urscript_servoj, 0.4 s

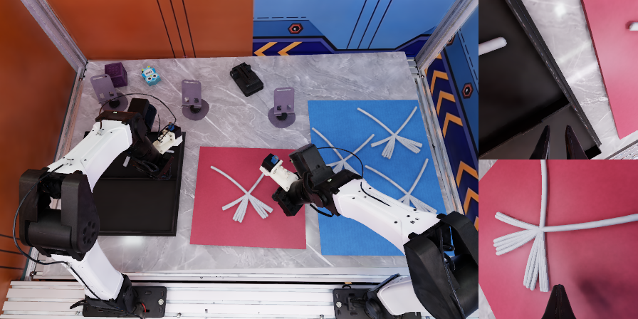R joints 31 94 48 -21 -20 -10, 260 -73 47, 13 50 -86, 75 -62 -25, 0. L joints -6 110 77 -61 12 22, 322 234 53, -10 -20 -98, -46 -86 22, 16. Camera 18 4 863, 40 3 -92, 1 -100 -2
servoj([0.5445, 1.6414, 0.8399, -0.3725, -0.3519, -0.1785]) # right
rq_move(255) # right
servoj([-0.1082, 1.9205, 1.3380, -1.0709, 0.2011, 0.3835]) # left
rq_move(211) # left

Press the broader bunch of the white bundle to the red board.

servoj([0.5342, 1.6539, 0.8301, -0.3223, -0.3746, -0.2008]) # right
servoj([-0.2417, 1.7849, 1.2287, -0.9297, 0.2688, -0.0104]) # left
rq_move(224) # left
